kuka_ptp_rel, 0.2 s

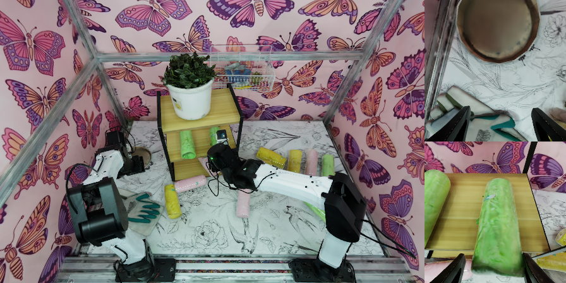R joints 55 104 79 -14 37 25, 366 45 209, 84 18 -51, 21 -98 0, 65. L joints 17 93 66 -42 0 1, 349 415 107, 34 10 -93, 30 -95 0, 69. Camera -129 66 867, 64 1 -77, 0 -100 -1

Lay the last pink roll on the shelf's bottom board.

R: PTP_REL {A1 2.96, A2 -2.81, A3 -2.32, A4 -2.96, A5 3.47, A6 3.62}
R: GRIP(65.1)
L: GRIP(70.5)
